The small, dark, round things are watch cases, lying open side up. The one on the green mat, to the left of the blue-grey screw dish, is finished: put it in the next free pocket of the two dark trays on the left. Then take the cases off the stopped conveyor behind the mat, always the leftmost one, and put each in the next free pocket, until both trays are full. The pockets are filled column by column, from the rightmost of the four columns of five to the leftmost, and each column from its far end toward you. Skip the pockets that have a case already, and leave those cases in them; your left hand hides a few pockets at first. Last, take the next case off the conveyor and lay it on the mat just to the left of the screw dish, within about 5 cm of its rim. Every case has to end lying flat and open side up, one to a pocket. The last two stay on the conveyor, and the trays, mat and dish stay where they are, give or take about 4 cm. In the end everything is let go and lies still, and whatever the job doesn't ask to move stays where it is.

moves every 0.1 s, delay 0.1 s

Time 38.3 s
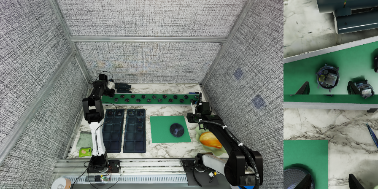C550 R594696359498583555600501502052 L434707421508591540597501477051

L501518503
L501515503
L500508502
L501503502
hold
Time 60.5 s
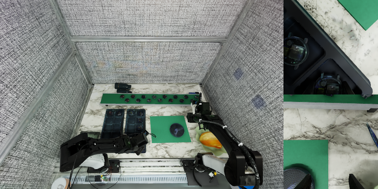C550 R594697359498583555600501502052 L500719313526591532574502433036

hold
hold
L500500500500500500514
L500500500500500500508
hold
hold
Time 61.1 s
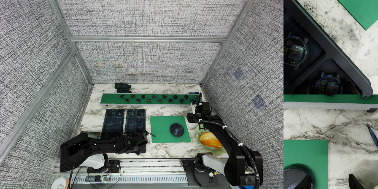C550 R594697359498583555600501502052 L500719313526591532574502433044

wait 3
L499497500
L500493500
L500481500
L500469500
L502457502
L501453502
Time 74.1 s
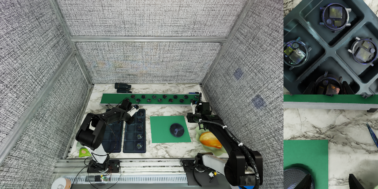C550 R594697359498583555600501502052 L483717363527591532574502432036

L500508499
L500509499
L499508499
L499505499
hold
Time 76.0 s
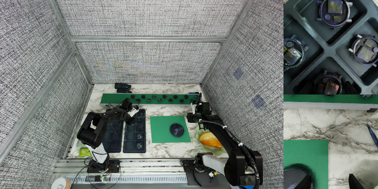C550 R594697359498583555600501502052 L483718363526592529574500432044

L500447503
L496452512502497500508
L491460519500495500508
L482472540499491501505
L474483557498487501500
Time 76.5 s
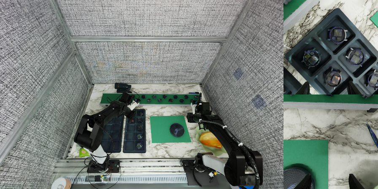C550 R594697359498583555600501502052 L483702370527590534575502434051

L470492569496485501500
L469495571496484501500
L473494564497485501500
L477494556498486501500
L483504535497490501500
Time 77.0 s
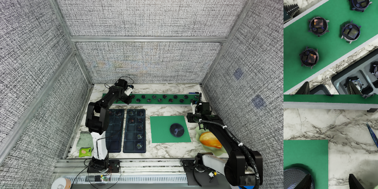C550 R594697359498583555600501502052 L474698403520590539587502450051

L488513520496493501500
L491520507495495501500
L493521504497497501500
L494513504499497501500
L494506505
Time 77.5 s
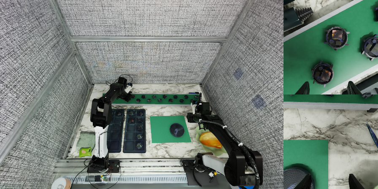C550 R594697359498583555600501502052 L472705408518592536589501454051

L494504504
L494505502
L494505501
L494506501
L494506500
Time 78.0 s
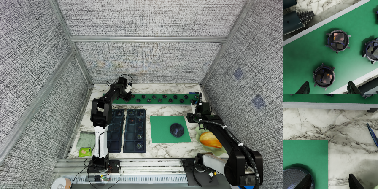C550 R594697359498583555600501502052 L472704409518591537589501454051

L494506500
L494505500
L495503500
L497501500
hold
hold
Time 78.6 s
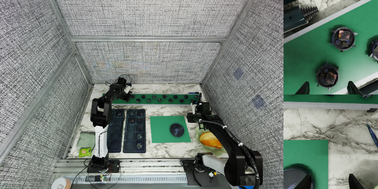C550 R594697359498583555600501502052 L470706409517591537590501456051

hold
L501504501
L501508502
L501514503
L501517504
L501515504
L501511504
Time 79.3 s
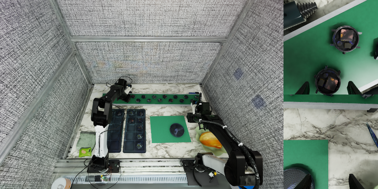C550 R594697359498583555600501502052 L471710409517592536590501456051

L501505503
L501501503
L501499502
hold
hold
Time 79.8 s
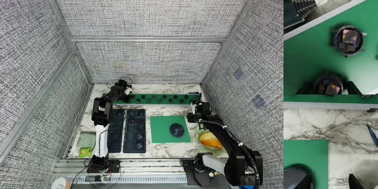C550 R594697359498583555600501502052 L471712410517592537590501456051

hold
L501500501500500500474
L501499501500500500474
L501500501500500500486
L500499501500500500491
L500499501500500500491
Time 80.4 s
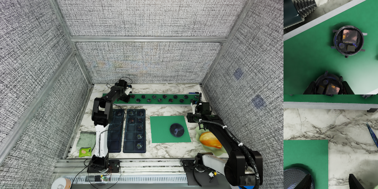C550 R594697359498583555600501502052 L471712410517592537590501456036

L501499501500500500491
L500495500
L500492499
L499480497
L499468494
L499458490
L499451486502501500490
L503453471502503499490
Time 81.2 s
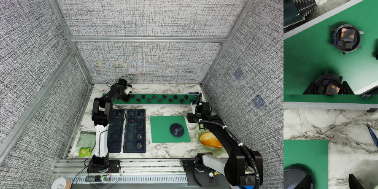C550 R594697359498583555600501502052 L470709408516593533590500456036

L507456459504505499490
L514468436504509499490
L520481422503512499490
L525489416504514499490
L526489418506515498490
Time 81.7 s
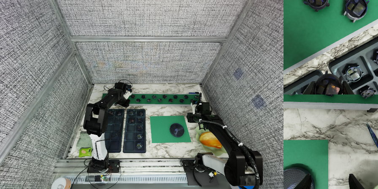C550 R594697359498583555600501502052 L472703386517594530587500451036

L524488422508514497490
L523489425508514497490
L520493438507511497490
L516499449506509497490
L509509470505504497490
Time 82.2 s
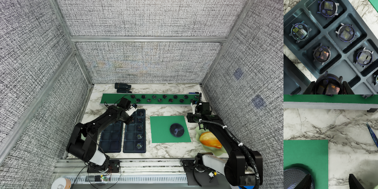C550 R594697359498583555600501502052 L482703351524593528575500434036

L505516484504502498490
L503518496504500498490
L504517502505500498490
L504513504504500498490
L504509503504501498490
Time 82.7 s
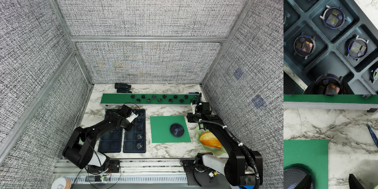C550 R594697359498583555600501502052 L481712346524593529575501434036

L504502502504501498490
L503499501503501498490
L503498499
L502499498
L502499498
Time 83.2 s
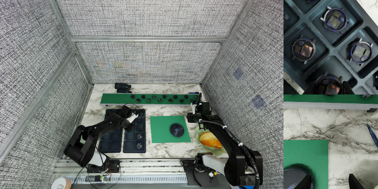C550 R594697359498583555600501502052 L482713348525592530575501434036

L502499497
L501499497
L501498497
L501497499
L502495501
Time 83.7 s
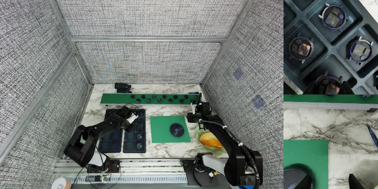C550 R594697359498583555600501502052 L482713347525592530575501434036

L501496501
L501498500
hold
hold
hold
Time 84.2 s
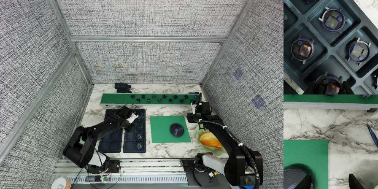C550 R594697359498583555600501502052 L482712347526591531575502433036

L500505499
L500509499
L500514499
L501517500
L501517501
L501516501
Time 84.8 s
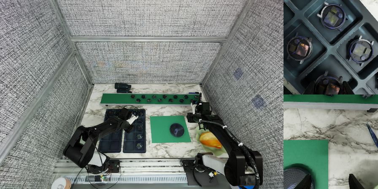C550 R594697359498583555600501502052 L482716346526591532575502433036

L501511501
L501507501
L501506501
L500506499
L500507499
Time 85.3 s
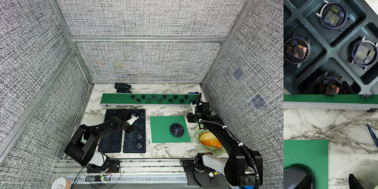C550 R594697359498583555600501502052 L483717347527590533575502433036

L499507498
L499506498
L500503499
hold
hold
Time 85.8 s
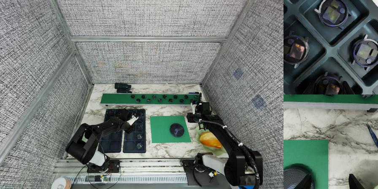C550 R594697359498583555600501502052 L482719346526591531575501433036

hold
hold
hold
L500499500501500500514
L500499500501500500508
hold
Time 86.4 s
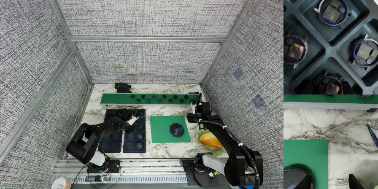C550 R594697359498583555600501502052 L482719346526591531575501433042

hold
hold
hold
hold
L499495500
L500491501
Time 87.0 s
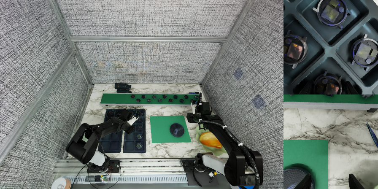C550 R594697359498583555600501502052 L483719346526591531574501433044

L500478501
L500466501
L500455504
L500452505500499500500
L498462512499493501508
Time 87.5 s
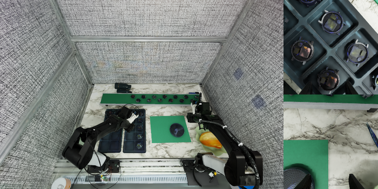C550 R594697359498583555600501502052 L484707348528590534575502433044

L496473519498487501508
L495484536499478500505
L493492551500471500500
L491496564502464499500
L491494571505461499500
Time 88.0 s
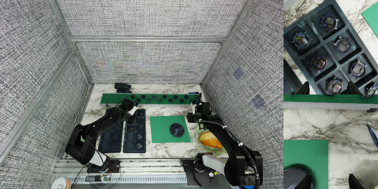C550 R594697359498583555600501502052 L485701361520590538588500452051

L493489576508460499500
L493488578509459499500
L491488578509458499500
L488490576509457500500
L485492573507457502500
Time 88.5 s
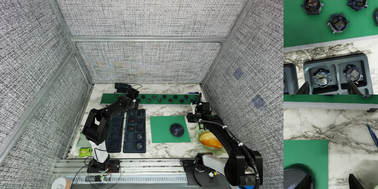C550 R594697359498583555600501502052 L487698391502586552600500496051

L482495569506457503500
L481499560504460505500
L478503551502463506500
L477513532500471506500
L477521517498478506500
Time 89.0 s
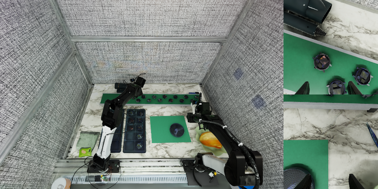C550 R594697359498583555600501502052 L488696419480580556592496538051

L477529504496486507500
L482529504496491506500
L485522503498494505500
L486516504499496505500
L487509504500496504500
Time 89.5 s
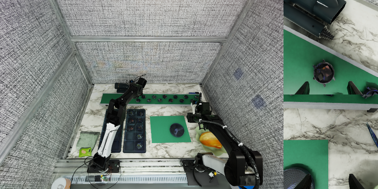C550 R594697359498583555600501502052 L486704420474582551588499547051

L487508504500497504500
L487509503499497504500
L487509502499497505500
L487509502499497505500
L487509502499497505500
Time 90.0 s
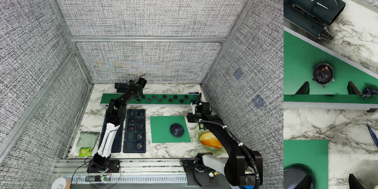C550 R594697359498583555600501502052 L486703421473581552588499547051

L488509502499497504500
L491507501499498503500
L496502500
hold
L502498499
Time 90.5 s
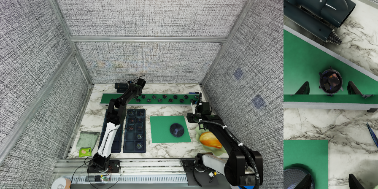C550 R594697359498583555600501502052 L482706421469581550587503550051

L502498499
L502498499
L502499499
L502499499
L502498499
L502499500
L501498500
L501498500
L501498501
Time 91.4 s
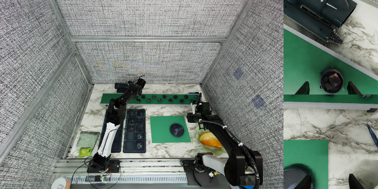C550 R594697359498583555600501502052 L482706421468581550587503550051

L502502502
L502506503
L502512504
L502518505
L502519505
L502518504
L501514503
L501512501
L501512500
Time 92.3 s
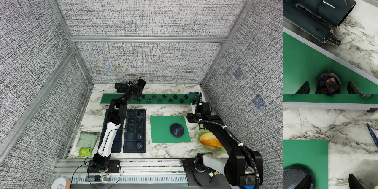C550 R594697359498583555600501502052 L483709423469580551587502550051

L500512499
L500512499
L500512499
L500510499
L500507499
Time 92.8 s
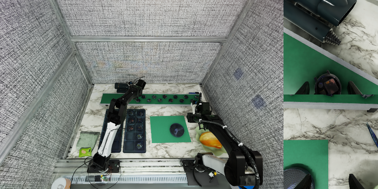C550 R594697359498583555600501502052 L483711422469580551587503550051

L500503500
hold
hold
hold
hold
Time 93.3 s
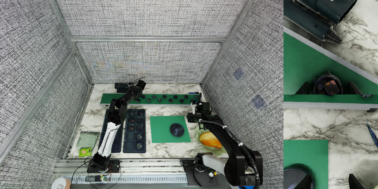C550 R594697359498583555600501502052 L483712422469580550587503550051

L501500500499500500474
L501500500499500500474
L501499500499500500487
L500499499499500500491
L500499499500500500491
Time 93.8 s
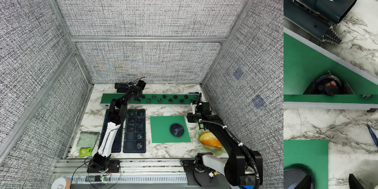C550 R594697359498583555600501502052 L483712423469581550587503550036

L500499499500500500491
L500496498
L499492498
L499481495
L498470493
L497459489
L497449488502501499490
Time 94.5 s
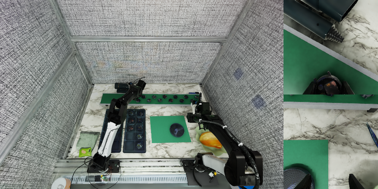C550 R594697359498583555600501502052 L482712421467582548587505550036

L498449475503504498490
L500449464505506497490
L502460442505511497490
L507470433507514496490
L510479427508517495490
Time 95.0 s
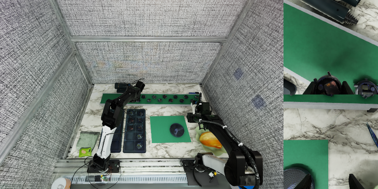C550 R594697359498583555600501502052 L479704404468584545589510545036

L512480428510518494490
L512481430510518494490
L511482430510518494490
L510484429509518494490
L508488426508517494490
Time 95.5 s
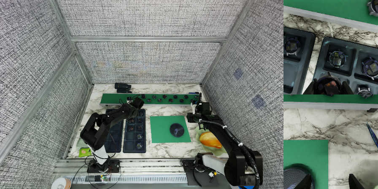C550 R594697359498583555600501502052 L481703368481584551597508523036

L506491425507517495490
L505494425505515495490
L501499438504511496490
L496504450503507498490
L492514471503501499490
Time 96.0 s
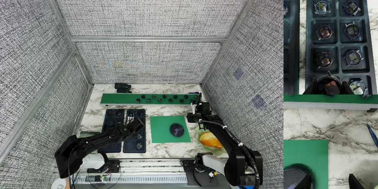C550 R594697359498583555600501502052 L485702335501582557600502495036

L491521486503498500490
L492522497504497499490
L498519503505497497490
L501512506506498496490
L503505507506498496490
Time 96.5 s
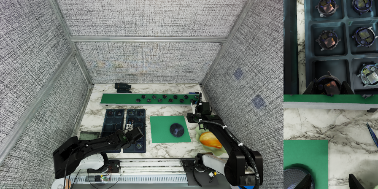C550 R594697359498583555600501502052 L482713330498584555600505495036

L503499507506498496490
L502496506506498497490
L500496505505498498490
L498497504504499498490
L498497503504499498490
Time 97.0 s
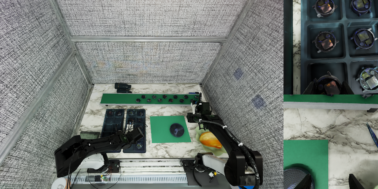C550 R594697359498583555600501502052 L483713331499582557600503496036

L498497503504499498490
L500496502503499499490
L501496502
L501498501
hold
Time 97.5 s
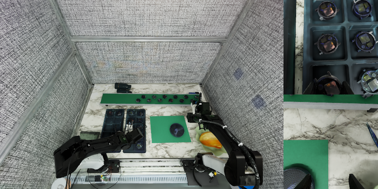C550 R594697359498583555600501502052 L482713331499581559600503498036

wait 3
L501503499
L500508499
L500513499
L499519498
L499518498
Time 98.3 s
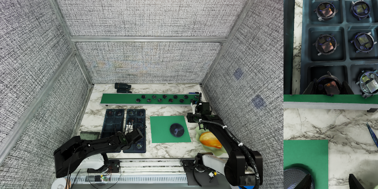C550 R594697359498583555600501502052 L483714331500580560600502498036

L499515499
L500509500
L499507500
L498506499
L497506499
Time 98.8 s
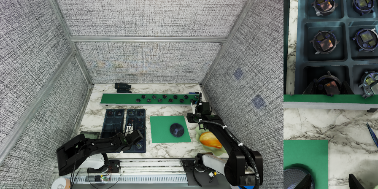C550 R594697359498583555600501502052 L483717331501580560600501497036

L497506498
L496506498
L496506498
L497504499
hold
